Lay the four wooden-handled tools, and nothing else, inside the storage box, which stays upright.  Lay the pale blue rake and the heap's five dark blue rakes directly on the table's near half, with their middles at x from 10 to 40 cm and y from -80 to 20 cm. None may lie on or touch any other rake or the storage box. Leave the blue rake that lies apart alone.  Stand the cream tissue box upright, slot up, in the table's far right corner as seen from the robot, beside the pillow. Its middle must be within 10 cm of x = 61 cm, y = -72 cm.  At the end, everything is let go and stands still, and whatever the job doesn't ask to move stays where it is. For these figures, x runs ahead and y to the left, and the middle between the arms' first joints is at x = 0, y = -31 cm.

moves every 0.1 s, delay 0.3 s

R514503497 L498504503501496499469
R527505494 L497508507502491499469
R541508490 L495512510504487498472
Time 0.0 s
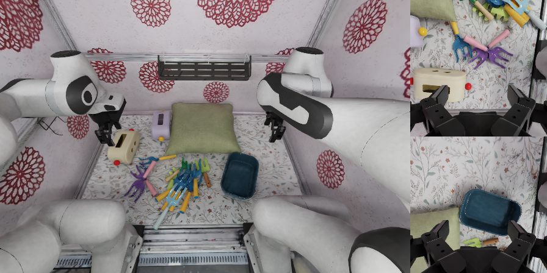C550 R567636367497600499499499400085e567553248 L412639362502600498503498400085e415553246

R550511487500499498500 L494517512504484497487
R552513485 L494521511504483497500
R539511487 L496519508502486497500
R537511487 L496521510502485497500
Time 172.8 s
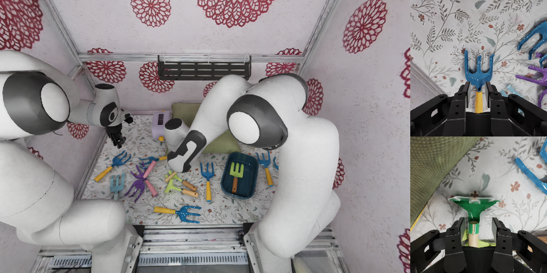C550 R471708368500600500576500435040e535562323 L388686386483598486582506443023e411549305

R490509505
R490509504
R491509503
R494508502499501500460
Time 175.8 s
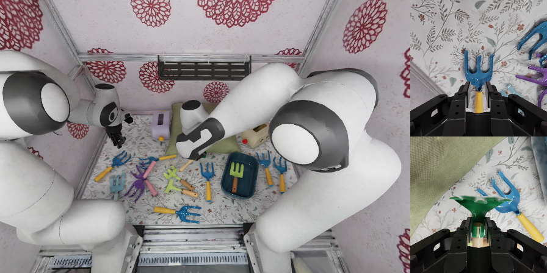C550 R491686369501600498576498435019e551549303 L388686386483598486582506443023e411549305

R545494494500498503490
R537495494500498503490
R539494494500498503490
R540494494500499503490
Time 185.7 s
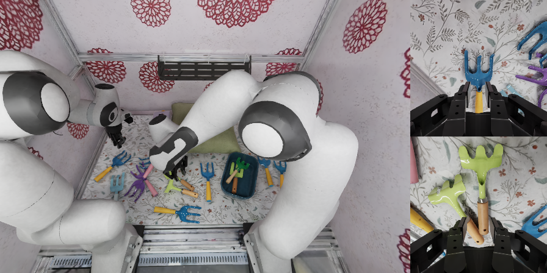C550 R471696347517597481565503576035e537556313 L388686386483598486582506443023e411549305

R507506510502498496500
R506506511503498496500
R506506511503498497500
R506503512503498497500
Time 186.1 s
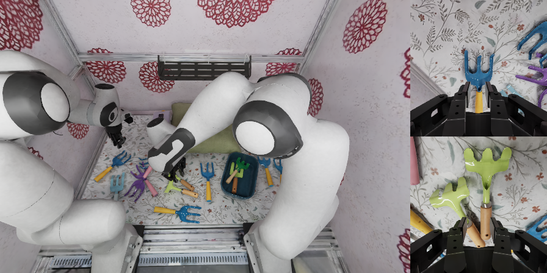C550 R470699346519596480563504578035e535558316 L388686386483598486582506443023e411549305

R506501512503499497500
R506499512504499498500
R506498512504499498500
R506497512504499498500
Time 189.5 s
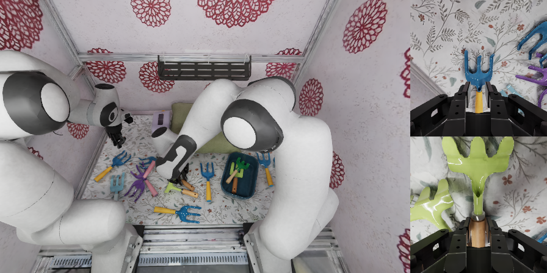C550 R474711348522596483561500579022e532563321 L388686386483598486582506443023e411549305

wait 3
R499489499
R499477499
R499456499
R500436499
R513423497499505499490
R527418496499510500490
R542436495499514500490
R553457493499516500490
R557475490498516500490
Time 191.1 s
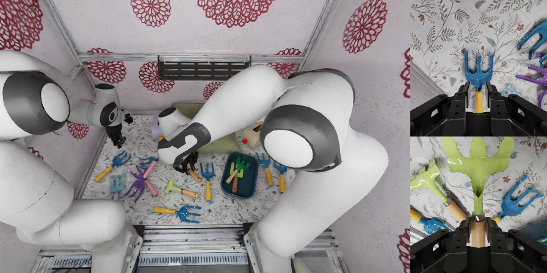C550 R487687349521596481575497566022e546550305 L388686386483598486582506443023e411549305

R548490492500520502490
R546490492500519502490
R547490492500520502490
R547490493501520503490
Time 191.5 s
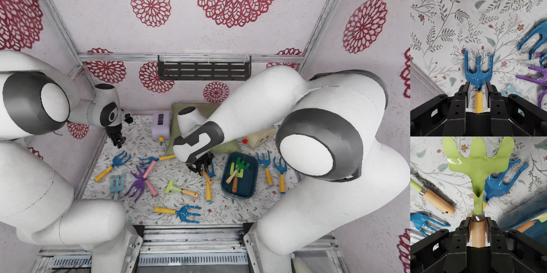C550 R502687348519595476585496552022e552548299 L388686386483598486582506443023e411549305

R546491493501520503490
R546491493501520503490
R546491492500520503490
R544492493500520503490
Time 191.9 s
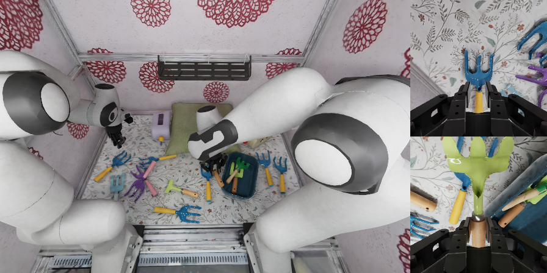C550 R516687348514595473594496535022e557546293 L388686386483598486582506443023e411549305

R539494493500518503490
R533496493501516503490
R526497494501514503490
R520497494501511503490
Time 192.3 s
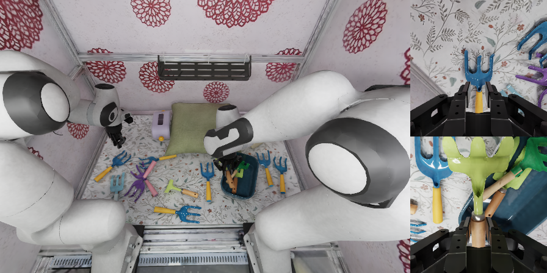C550 R531687347509595470598496517022e562545288 L388686386483598486582506443023e411549305

R515497495501510503490
R510496496501507503490
R506497497501506503490
R504499497501505503490
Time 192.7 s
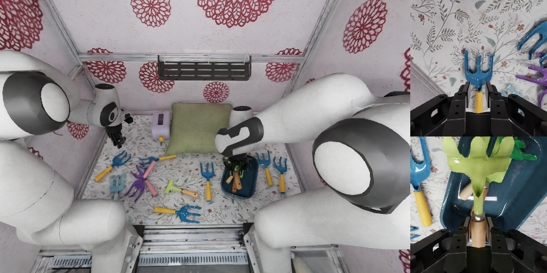C550 R540688347505595469600497505022e564545285 L388686386483598486582506443023e411549305

R503501497501504502490
R503503497500504502490
R503504497500504502490
R503503498500504502490
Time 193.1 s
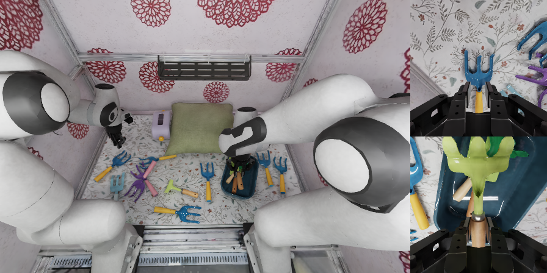C550 R542689347503595470600497501022e565545285 L388686386483598486582506443023e411549305

R502502498500503503490
R500501498499503503490
R499500499499502502490
R498499499499502502490
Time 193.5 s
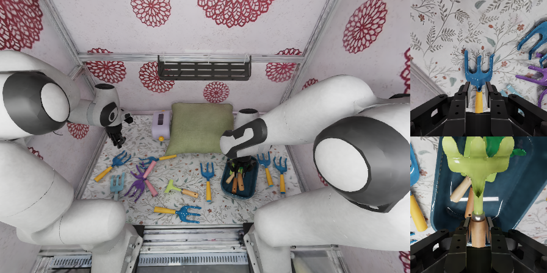C550 R543690346503596471600497499022e565545285 L388686386483598486582506443023e411549305

R498499499499502502490
hold
hold
hold
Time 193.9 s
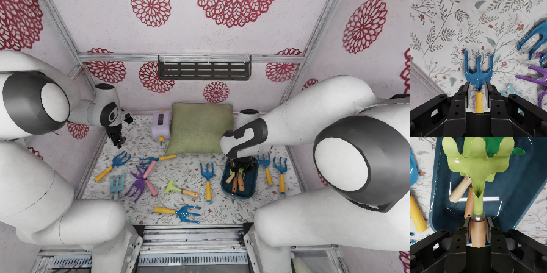C550 R544690346502596470600497498022e565545285 L388686386483598486582506443023e411549305

hold
hold
hold
hold
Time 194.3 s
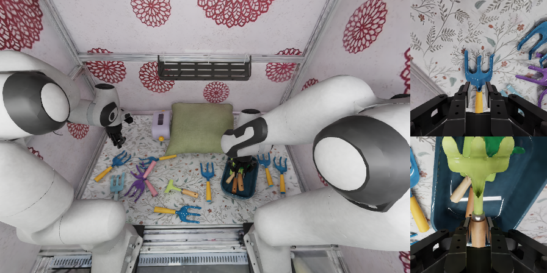C550 R543690346500595470600498496022e565545285 L388686386483598486582506443023e411549305

hold
hold
hold
hold
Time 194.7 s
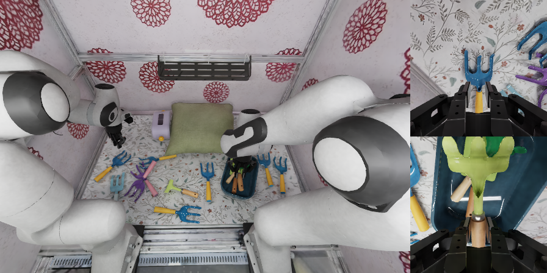C550 R543690346501595470600499497022e565545285 L388686386483598486582506443023e411549305

hold
R502511500499497501490
R503523499497495502490
R503533499497496502490
R503540501498498501490
R502539501
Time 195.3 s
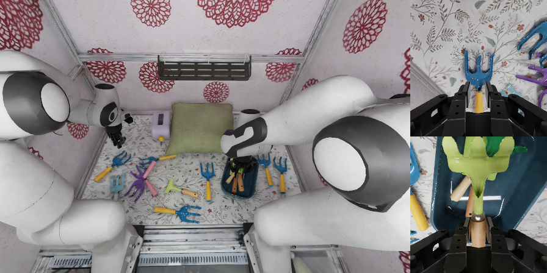C550 R543691345501595469600499499022e565545286 L388686386483598486582506443023e411549305

R502535502
R501524503
R500514505
R499507507
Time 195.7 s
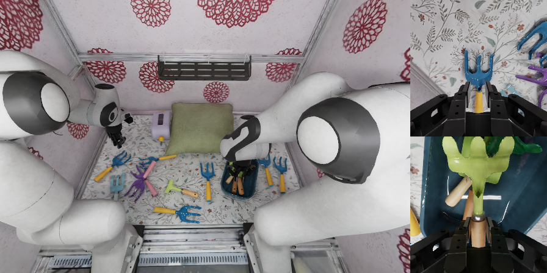C550 R544699344500595467600500502022e562546295 L388686386483598486582506443023e411549305

R499504506
R500503504
R500503502
R500502500500500500514
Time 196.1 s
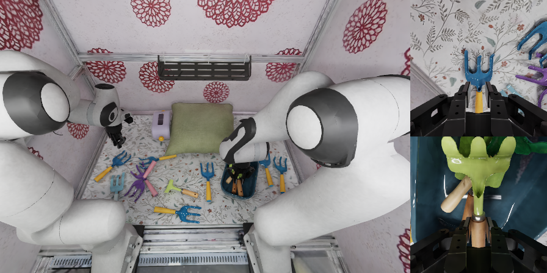C550 R544703344500594467600500502022e561547302 L388686386483598486582506443023e411549305

R499502500500500500510
R499502499500500500510
R499501499
hold
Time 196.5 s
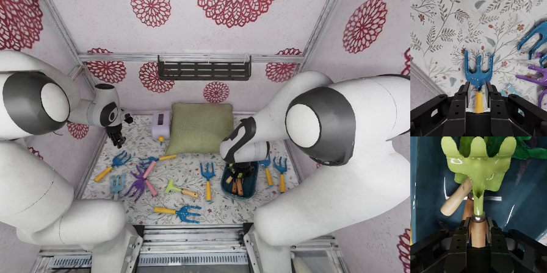C550 R544704346500595467600500501025e561547302 L388686386483598486582506443023e411549305

R499500499
R499500499
hold
hold
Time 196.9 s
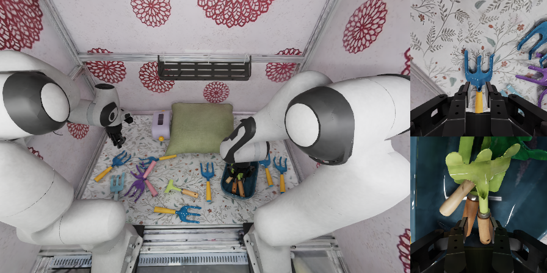C550 R544704346500595468600500501032e561547303 L388686386483598486582506443023e411549305

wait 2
R499488502
R500475506
R495461508500497499500
R491448509501495499500
R480453503502488497508
R470463496503482495508
R476476492503484494507
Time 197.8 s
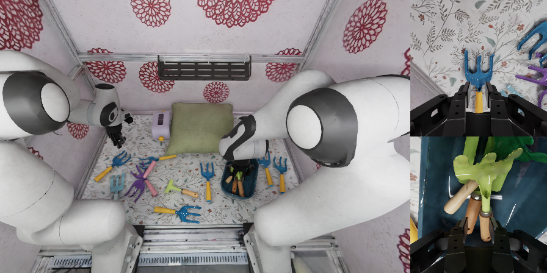C550 R543700347500594466600501502032e561547301 L388686386483598486582506443023e411549305

R474486490503482493500
R473491491503481492500
R481492495502485493500
R476492496502483492500
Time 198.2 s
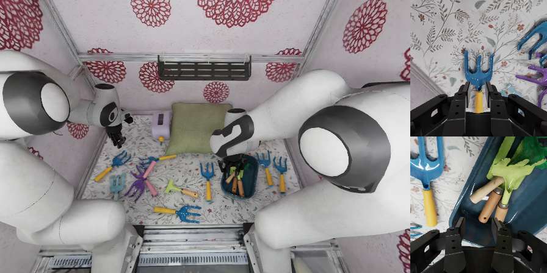C550 R532692347505595468599501517040e561545292 L388686386483598486582506443023e411549305

R473494497502481492500
R479495499502485492500
R474497498502484492500
R471497498502482492500
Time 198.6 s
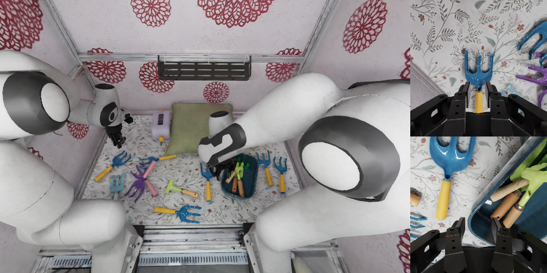C550 R523691343513595471594498535040e559545291 L388686386483598486582506443023e411549305

R478497500502485493500
R473497499502484493500
R470496500502482492500
R477496502502485492500
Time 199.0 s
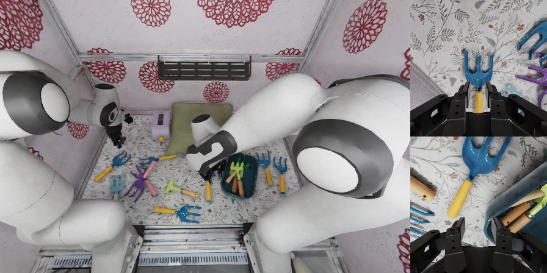C550 R513690341521595476585494552040e555546293 L388686386483598486582506443023e411549305

R472496501503484492500
R468496501503482493500
R475496503503485493500
R471496502503484493500
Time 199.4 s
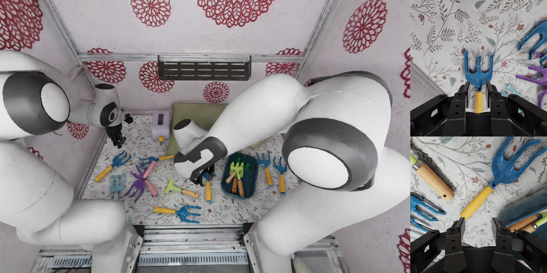C550 R503691338528594480575492566040e551547297 L388686386483598486582506443023e411549305

R468496503503482493500
R474495505504485494500
R470497505504484494500
R469499505504482493500
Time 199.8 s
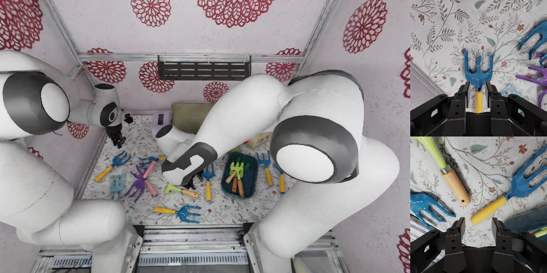C550 R492691335534593486561489578040e546549301 L388686386483598486582506443023e411549305

R474499507504485494500
R475504507503487494500
R480507509504489495500
R484508511504490495500
